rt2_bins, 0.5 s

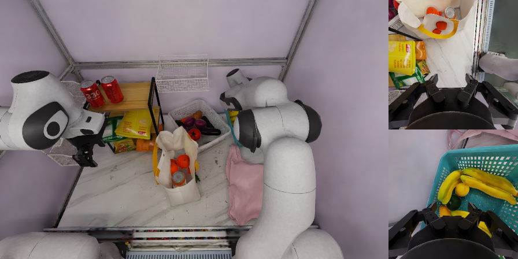R 680 -437 114, -14 -51 -85, -37 82 -43, 85. L 304 277 339, 0 0 -100, -100 1 0, 76. Camera -33 -81 881, 63 1 -77, -1 -100 -2

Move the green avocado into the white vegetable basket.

0 131 127 124 126 127 126 1 128 128 128 128 128 128 25
